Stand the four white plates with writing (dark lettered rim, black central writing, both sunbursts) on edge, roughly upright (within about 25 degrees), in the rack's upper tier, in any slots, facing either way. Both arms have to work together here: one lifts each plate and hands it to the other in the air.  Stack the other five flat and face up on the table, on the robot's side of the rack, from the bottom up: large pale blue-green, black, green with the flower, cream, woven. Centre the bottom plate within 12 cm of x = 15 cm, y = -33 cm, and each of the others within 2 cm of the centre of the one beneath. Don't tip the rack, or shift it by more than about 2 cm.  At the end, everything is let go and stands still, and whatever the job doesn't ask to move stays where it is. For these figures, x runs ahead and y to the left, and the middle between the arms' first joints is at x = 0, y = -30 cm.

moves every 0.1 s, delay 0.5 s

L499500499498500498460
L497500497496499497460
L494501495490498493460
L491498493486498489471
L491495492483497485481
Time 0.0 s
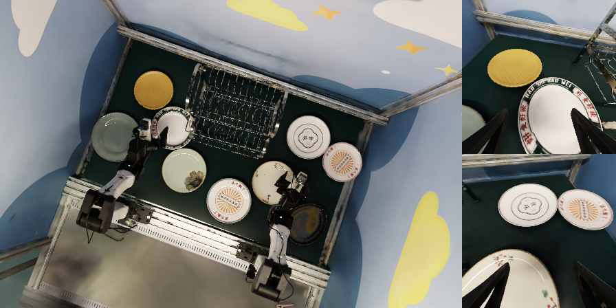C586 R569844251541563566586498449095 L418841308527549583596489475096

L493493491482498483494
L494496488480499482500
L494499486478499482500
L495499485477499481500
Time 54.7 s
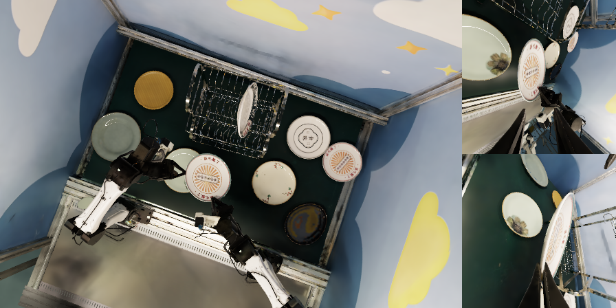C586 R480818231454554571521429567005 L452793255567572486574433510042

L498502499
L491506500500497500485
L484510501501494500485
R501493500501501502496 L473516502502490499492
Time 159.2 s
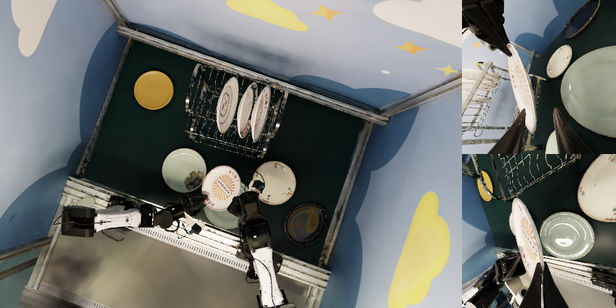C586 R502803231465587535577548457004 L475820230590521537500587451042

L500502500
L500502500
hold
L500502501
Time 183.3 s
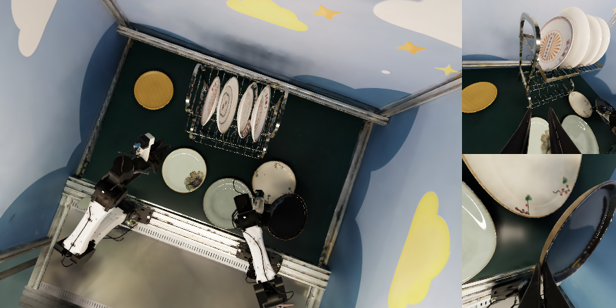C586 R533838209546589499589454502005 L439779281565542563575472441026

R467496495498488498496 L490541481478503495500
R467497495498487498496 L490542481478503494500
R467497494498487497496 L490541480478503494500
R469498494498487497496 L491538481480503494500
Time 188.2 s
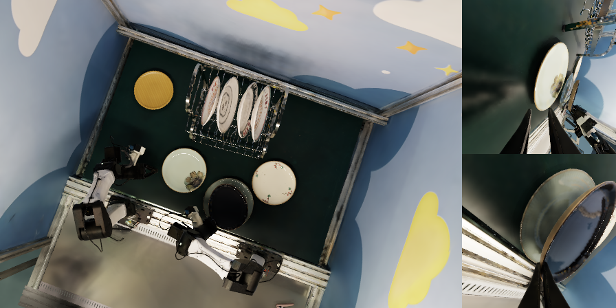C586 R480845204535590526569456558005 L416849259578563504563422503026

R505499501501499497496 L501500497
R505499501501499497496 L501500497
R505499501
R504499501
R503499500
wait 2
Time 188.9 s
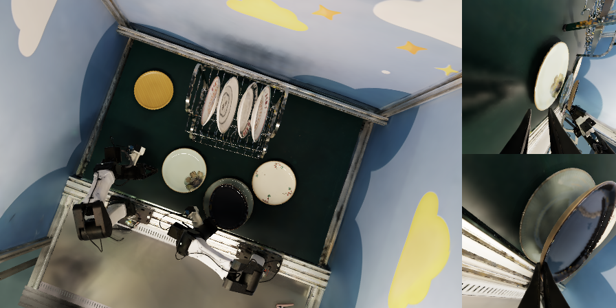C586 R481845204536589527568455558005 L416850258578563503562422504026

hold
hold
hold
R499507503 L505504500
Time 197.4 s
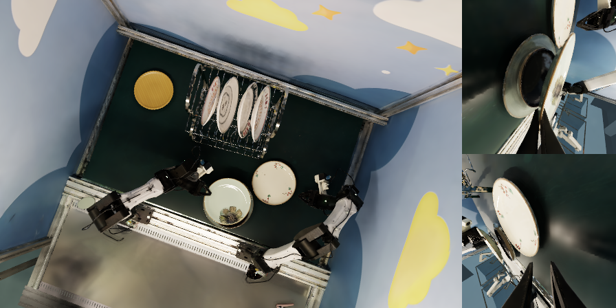C586 R575851231434574514569567474026 L476843234572556459551417475004

R498496517509506505500 L502497500
R498497517509506505500 L502497500
R498497515508506505500 L502497500
R498497513506505505500 L502497500
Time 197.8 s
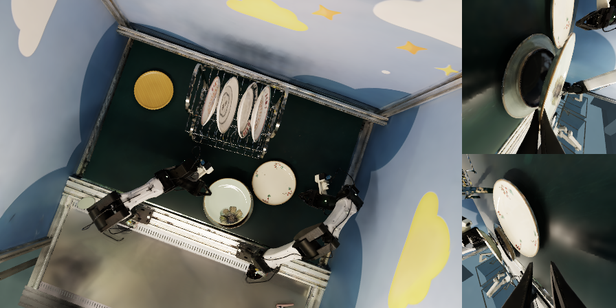C586 R575851231434574514569567474026 L476843234572556459550417475004

R497497511505504504500 L502497500
R497497510505504504500 L501498500
R498496510505504504500 L501498500
R498496509505504504500
R497496509505504504500
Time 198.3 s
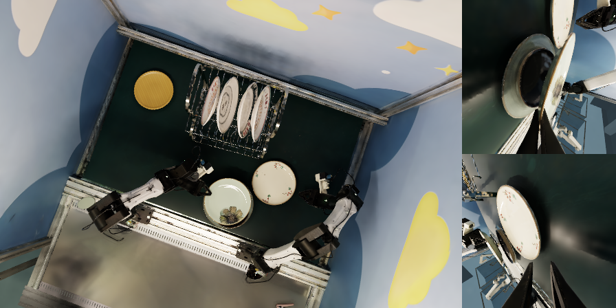C586 R575851233434573518568569475026 L476842234572556458550417475004

R497496509505504504500
R493500514506504504500 L504503496498503502497
R489504519507503504500 L508506492496506504497
R483509525508503504500 L508515491495507505497
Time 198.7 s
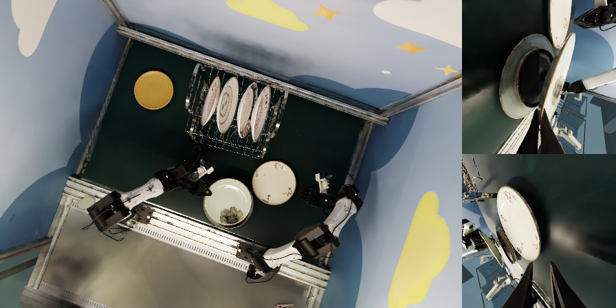C586 R575851233433572518568569475026 L477842234573555458549416475004

R480513529509503504500 L503522489495506506497
R481515526508504504500 L495527490496504507497
R483514523508505504500 L492526492497502506497
R487511520507505503500 L493520495499500504497
R490508518507505503500 L493517496499500504497
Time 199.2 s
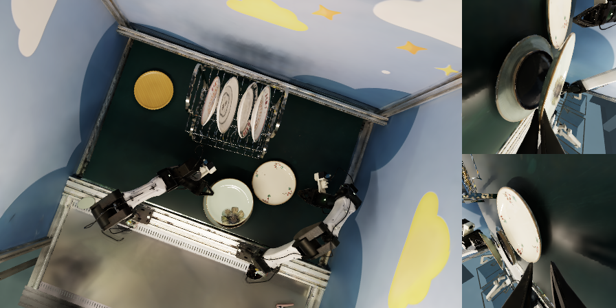C586 R572853235433572518568569476026 L480843234571554455548416474004

R494503516507505503500 L492514495499499504514
R497499514506505503500 L490514494499499506512
R499498511506504503500 L489514494499499507509
R499498511506503502500 L487516494499498509500
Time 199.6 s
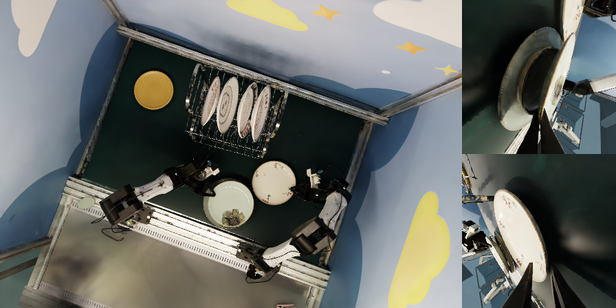C586 R566858238432571519567570477026 L480849232567556451551418476004

R499498510506503502473 L484514496499498509500
R499498510506502502473 L482512498499498509500
R498497509505502503490 L475505503499499509500
R500499507504502501494 L469498507498499508500
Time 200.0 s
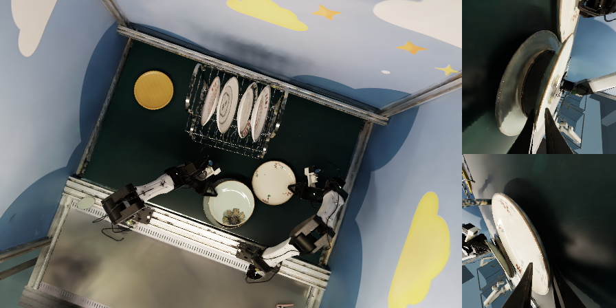C586 R565859240432570521566571476026 L482849233568554451549416475015

R501500507503502501494 L464487514499497507500
R501500506503502501494 L462479517499496506500
R501500506503502501494 L468484510499497506500
R501496506503502501494 L464494511498495507512
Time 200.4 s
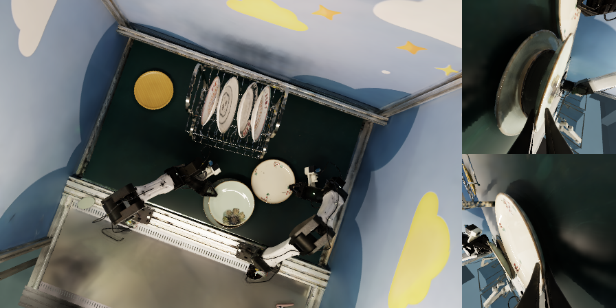C586 R564859241431569523565572477007 L481849232567555450549417474015

R500492506503502502494 L459504513497491509512
R500488506504502502494 L453511518496487511507
R500479506504502503494 L449516519496485512500
R501471507504502504494 L448522516495485513500
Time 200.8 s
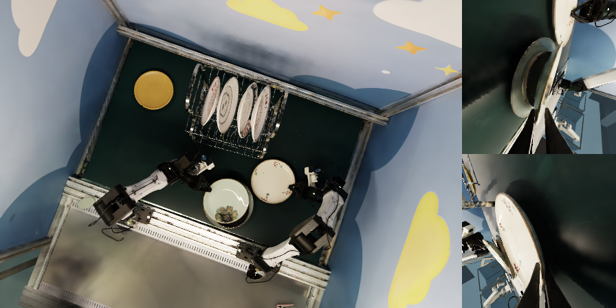C586 R564859241431569523565572477007 L474841240571553454547416475015

R501463507505502504494 L447525515494484513500
R502466507506502503495 L457525506494487513500
R498459506506502506495 L458524505493487512500
R495451506507502508495 L457523508493487511500
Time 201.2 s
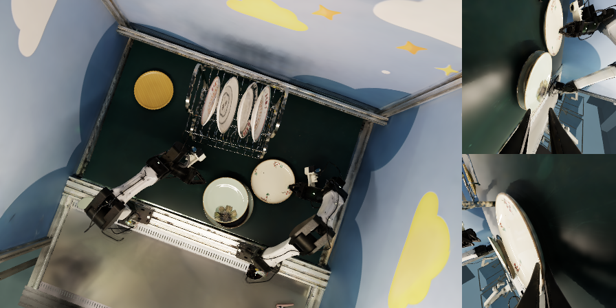C586 R564859241431568523564573477007 L467836250578551463546414478027

R493443506508503509495 L452523513493484511500
R492447506508504509495 L458523506492487511500
R484448502508504509495 L462523503492488510500
R478449499508504509495 L463523507491487510500
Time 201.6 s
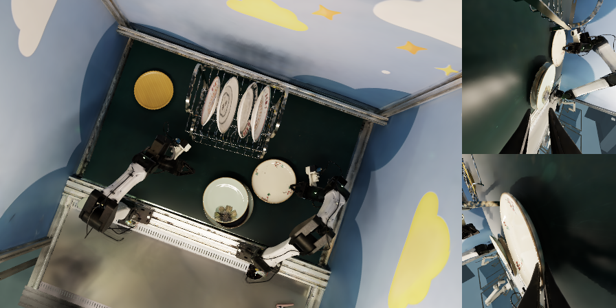C586 R565856241431570521566572477006 L457837258582552474549414484027

R472448497509503509495 L460523513491484510500
R474454498508503510495 L467524506490487510500
R467459496508503510495 L472525508489487510500
R458464494507502510495 L473525514489486509500
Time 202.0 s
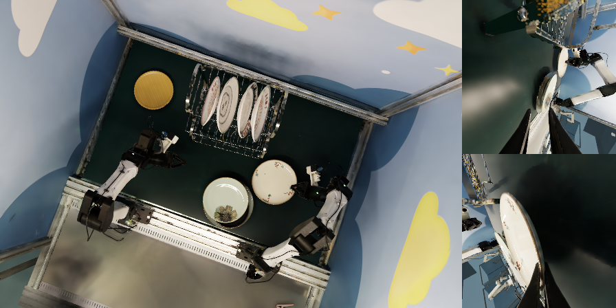C586 R565850240430569519565573478006 L448837268584552487551415490027

R450465490507502509495 L470525524490482509500
R461465498509503508495 L474523519490485509500
R464467500510504507495 L475522520491485509500
R463470500509504508495 L472523523490483509500
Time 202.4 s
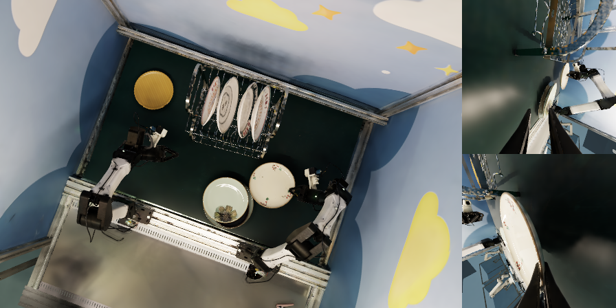C586 R561844237429568518565573479006 L440837276586552499552414496027

R455471495508504509495 L467525528490480509500
R461470500508504509495 L471525521490483509500
R461469501508504509495 L470525520489483509500
R460470502508505509495 L467525521489482508500
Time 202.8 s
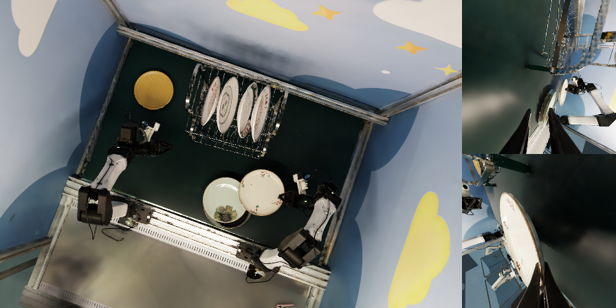C586 R549841231428568514566573482006 L434838285586551509551414502027

R453471498507504510495 L462526526489480508500
R460472500507504510495 L467526518489482507500
R462474500507504511495 L467526517489482507500
R463477500507505511495 L465525518489482506500
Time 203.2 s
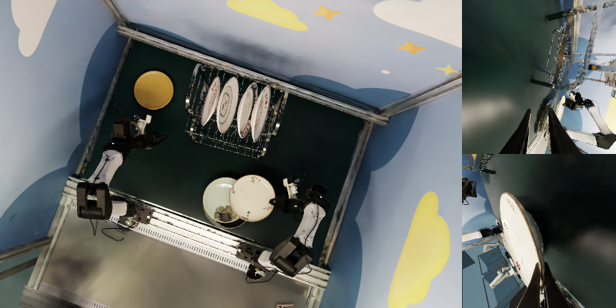C586 R539839226428569511567572484006 L428839295584551520550414509027

R458478496507503511495 L459526523489480506500
R464477499507504511495 L465526517489482506500
R472482504507505512495 L464526514489482506500
R478488507507506512495 L462526514489481505500
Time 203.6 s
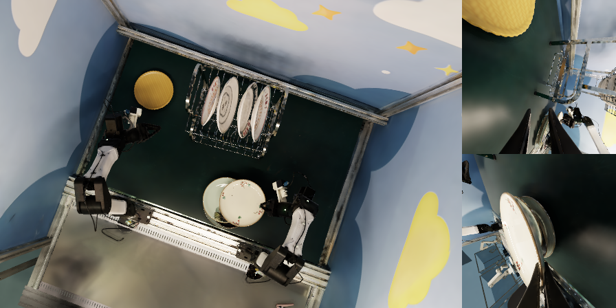C586 R529838221429570508568571486006 L420839305580551532548414515027

R478493507507505512495 L455527518489479504500
R480490508508505512495 L461527513489482504500
R484487511509505512495 L462527512489482504500
R487485513510505512495 L464527511489482504500
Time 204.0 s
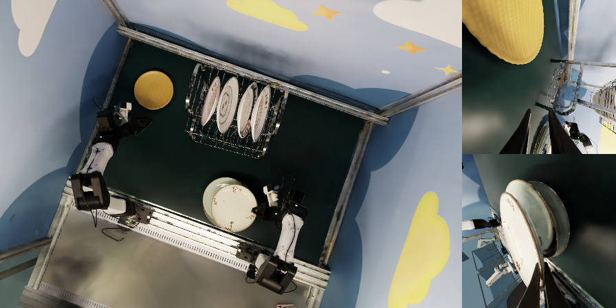C586 R521838217429571505570571487006 L411840313576550542546414521027

R488485513510505512495 L463527512489482503500
R487485512509505512495 L465528510489483503500
R487483512508505513495 L473530508489485503500
R487481512508505513495 L481532506489487503500
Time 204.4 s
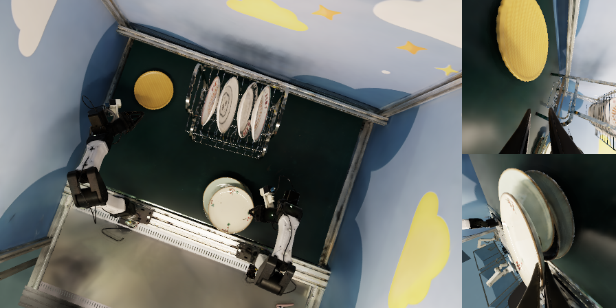C586 R518842215429571503570570485006 L401840320570549552542413526027

R487480512507505513495 L486532505488488503500
R487480511507505513495 L488532503488489503500
R487480511507505513495 L489530502489489503500
R487480511507505513495 L491530500489490503500
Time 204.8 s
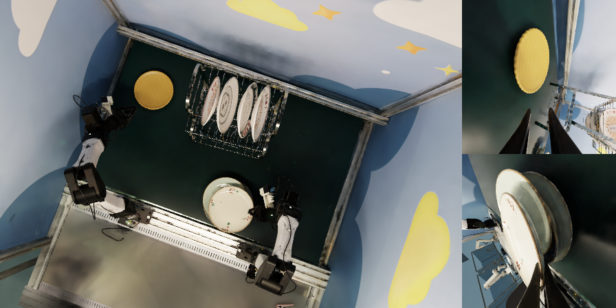C586 R518844215430571505570570487006 L393841326565548559538412530027

R487480510507505513495 L493531499489491503500
R487480510507504513495 L496532499488492504500
R487480510507504513495 L496530498488493504500
R487479510507504513495 L495528496489493504500
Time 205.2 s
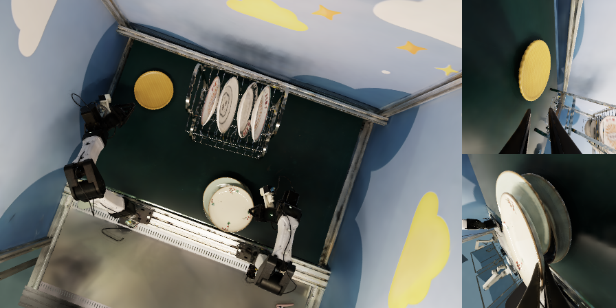C586 R519844215430571505570570487006 L391843330562548562536412531027

R487479510507504513495 L492527493489492503500
R487479510507504513495 L492528492488492503500
R487479510507505513495 L492529491488492503500
R487479510507504513495 L492530490487492503500
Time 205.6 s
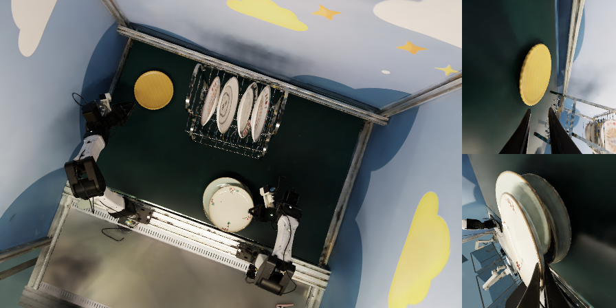C586 R519844216430571505570570487006 L392844332562548562536412532027

R487480510506504513495 L492530490487493503500
R488481509506504512495 L493530490487493503500
R488481509506504512495 L492530490487493503500
R488481509506504512495 L492530490487493504500
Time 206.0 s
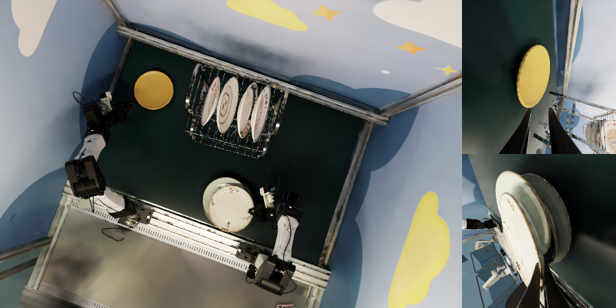C586 R518844216430571506570570487006 L392844333562547563536412531027

R488481509506504512495 L493530490487493504500
R488482509506504511495 L492530490487493503500
R489482509506504511495 L493530490487493503500
R489482509506504511495 L493530490487493503500
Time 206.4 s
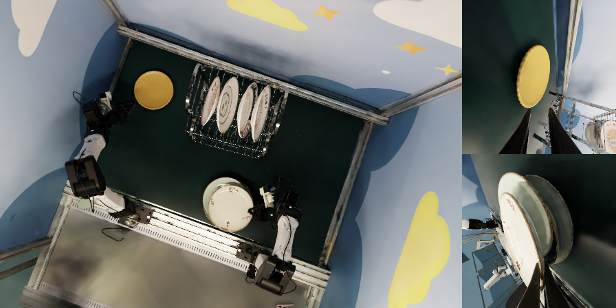C586 R518843216429570506569571487006 L392844333561547563536412531027

R489482509506504511495 L493529490487493503500
R489482509506504511495 L493529490487493503500
R489482509506504511495 L493529490487493503500
R489482508506504511495 L493529490487493503500
R490484507505503510495 L493529490487493503500
R492487506504503508495 L493527490488493503500
R493490504502502507495 L495522491490495503500
R494491504502502507495 L496516492493496502500
R494491504502502507495 L498513493495497502500
R494491504502502506495 L498512494496498502500
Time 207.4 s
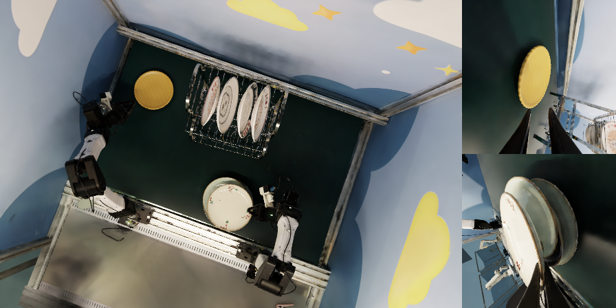C586 R517841217426567509566574488006 L391846332560549563536413534027

R494491504502502506495 L498511493496498501500
R494491504502502506495 L498511493496498501500
R494491504502502506495 L499511493496498501500
R494491504502502506495 L503511487497501502473
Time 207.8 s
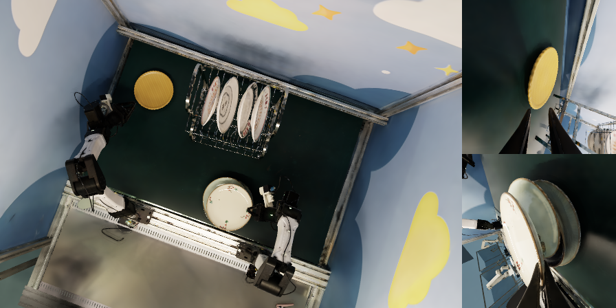C586 R517841217426567510566575488006 L390848332558553562536415539027

R495492504502502506495 L506510480498503503473
R496493503502501504495 L514508468500509505490
R498495502501501503495 L520502461503513507500
R499497502 L521493462506514507500
R499498502 L522487462509516507500
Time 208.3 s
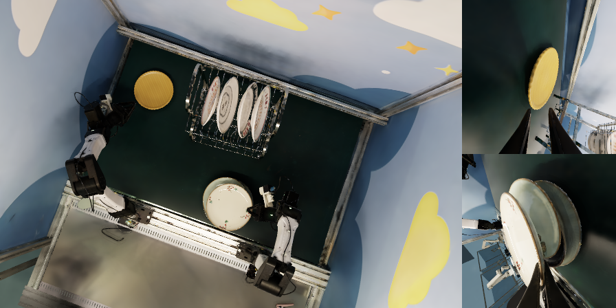C586 R516841217425565510564576488006 L390849331558553562536415539010

R500498502 L523488461510517507500
R500498502 L523492459508517507500
R500498502 L525494457507518507500
R500498502 L524494456508518507500
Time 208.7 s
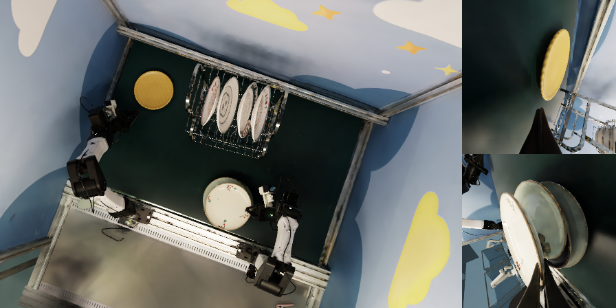C586 R515839218423563511562578488006 L395853322561557555542418537000

R500498502 L523494456508518506500
R500499502 L523495455507518506500
R500499502 L524495455507518507500
L523496455507517507500
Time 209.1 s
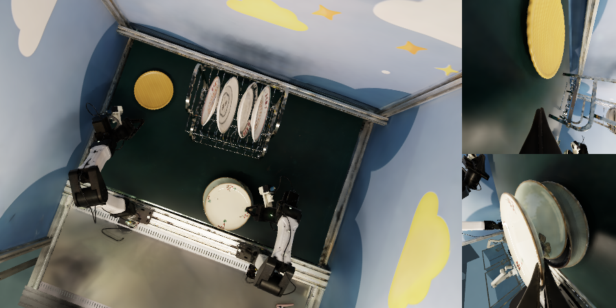C586 R515839218423563511562578488006 L402850312566556550552418523000

L523497454507517507500
L522498453506517507500
L521499455505517506500
L520500455505517507500
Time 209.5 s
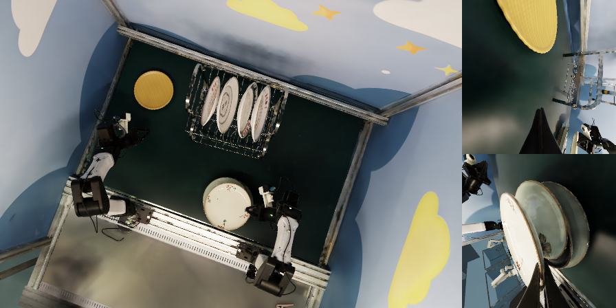C586 R515839218423562512561578488006 L410848300571557542560420508000

L520501454506517507500
L519502454505516508500
L520503456505516508500
L521504459505516509500
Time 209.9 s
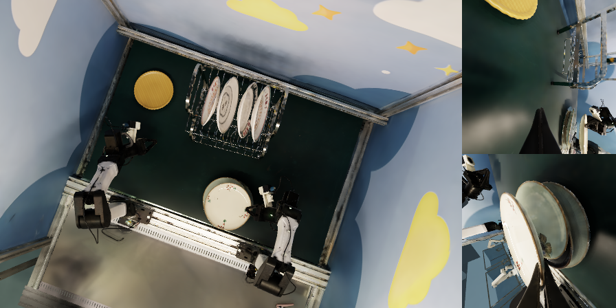C586 R515839218422562512561578488006 L418845288575558533564423490000

L517507464504514509500
L521508470504514509500
L526509476505515509500
L522509482504513508500
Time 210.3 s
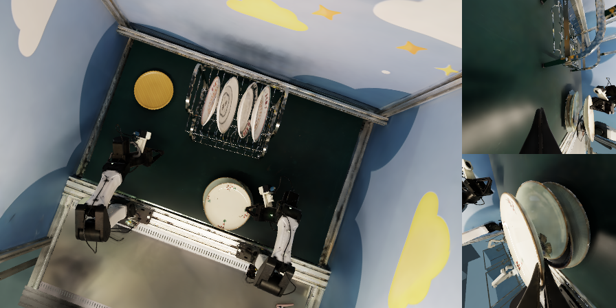C586 R515839218422562512561578488006 L427843276577559523563428473000

L525506489506513508500
L529503496508514508500
L528499499509513506500
L530500498509514506500
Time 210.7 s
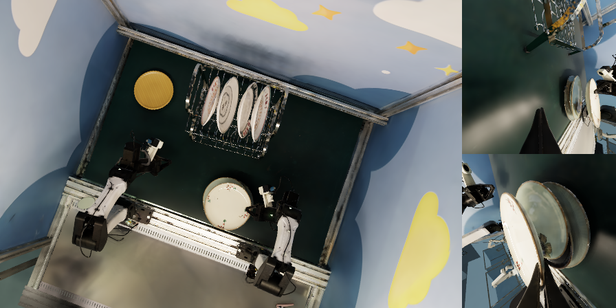C586 R515839218422562512561578488006 L437844265577563510561433457000

L530501497509514506500
L527502497508513506500
L529502495509514506500
L530502494509515507500
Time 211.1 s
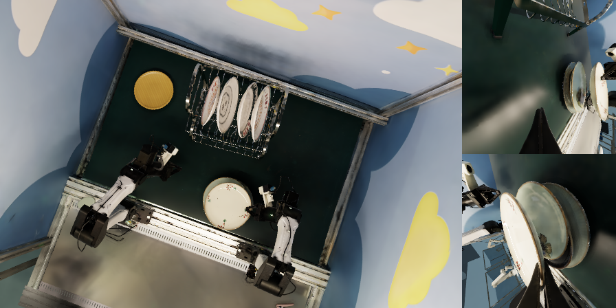C586 R515839218422562512561578488006 L447845259573568497555438445000

L525503495507513507500
L527503494507515507500
L527505492507516508500
L521506494506513508500
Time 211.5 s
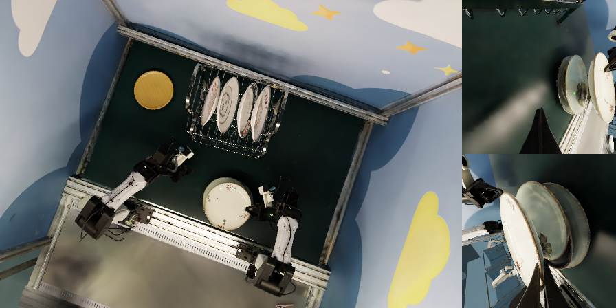C586 R515839218422562512561578488006 L458845258570571490548443433000

L518510490506512507500
L513514490505510507500
L507513494504507506500
L504513494503504504500
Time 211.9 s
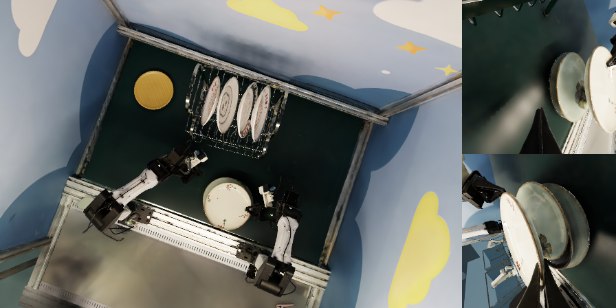C586 R515839218423562512561578488006 L470845255564575483538449423000

L501512493503501503500
L502510492503500502500
L503510490502499503500
L501510490501499503500
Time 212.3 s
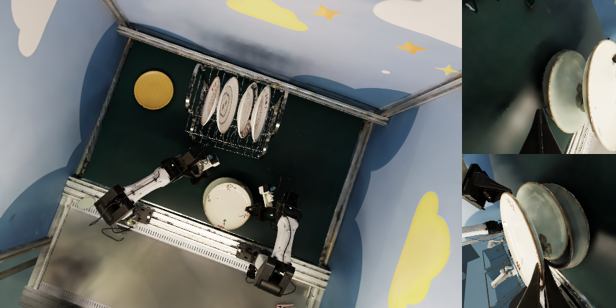C586 R515839218423562512561578488006 L477848251559578477530453417000

L499509491501498503500
L498509492500498503500
L497509491500498503500
L498508491500498503500
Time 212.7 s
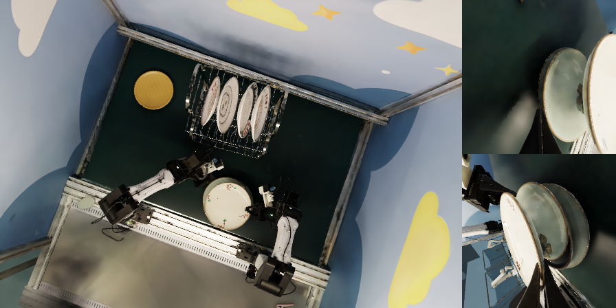C586 R515839218423562512561578488006 L480849249558578478527455415000

L498508491
L498507492
L497507493
L496507495
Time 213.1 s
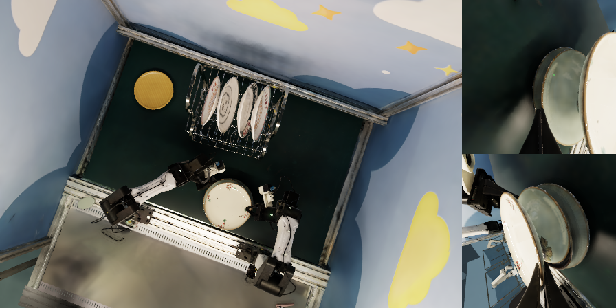C586 R515839218423562512561578488006 L481850247558579478528456415000

L495507496
L494507497
L494507497
L494507497
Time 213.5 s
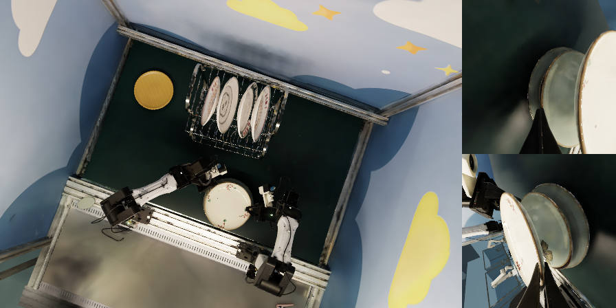C586 R515839218423562512561578488006 L483850245558579479529456415000

L494507497
L494507497
L494507497
L495505498
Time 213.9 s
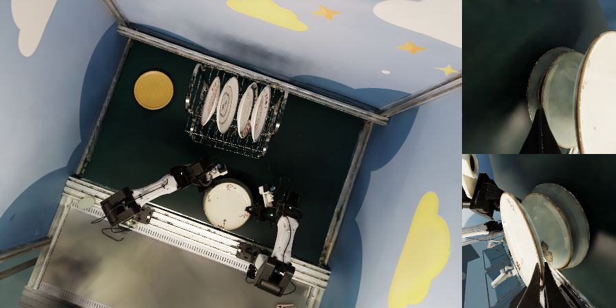C586 R515839218423562512561578488006 L483850244558579479529456415000

L496503499
L498501501
L498501501
hold
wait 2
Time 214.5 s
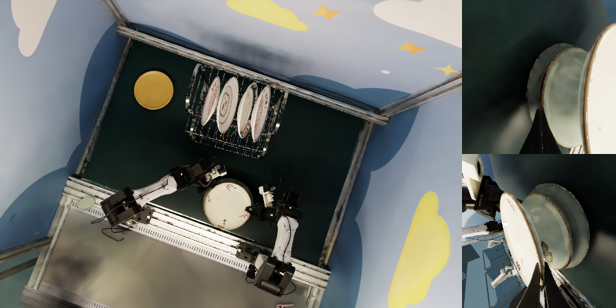C586 R515839218423562512561578488006 L482852244557580479530456415000

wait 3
R502503500501500497495 L496496503
R504507500501499494495 L493493506
R504516500501499492495 L483487512502500501527
R505525498501499492495 L474481519504500502527
R504529495499498492495 L466480524508500504518
R504530493498498493495 L461484524511501506500
R504527494498498493495 L462491520512501508500
R504523494498499494495 L459498519513501510500
R503519494498499494495 L457500521514501511500
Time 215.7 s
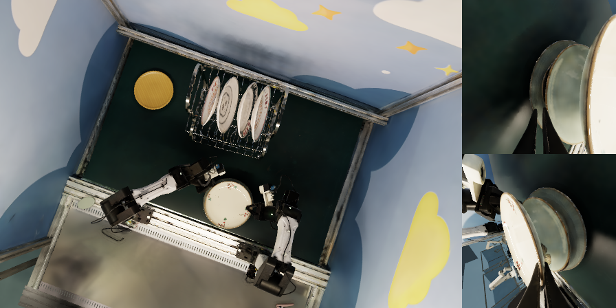C586 R516841220424563514563577490006 L478851246555581480532457416026

R503518493498499494495 L457500522514501511500
R503515492496499490514 L457499524515500512500
R502513491495499486510 L456498525516500512500
R502512492495499483507 L457499523516500512500
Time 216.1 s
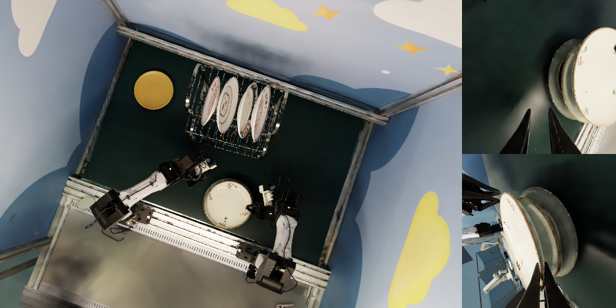C586 R516846220426566514565576490006 L468848253551586489536468412027

R505511492495499480504 L456498525516500512500
R508511492495500479500 L456498525516500512500
R509511492494501479500 L458498525515500512500
R512509493496501483500 L457498525516500512500
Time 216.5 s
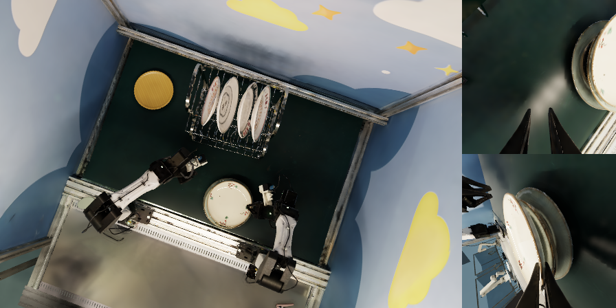C586 R516848220427567513567574489017 L456849260541591501539484410027

R514507495497501486500 L457498526516501512500
R515505495498501489500 L458497525516501512500
R518499496499500489500 L460495528517501511500
R521493497500500490500 L461494529518501511500
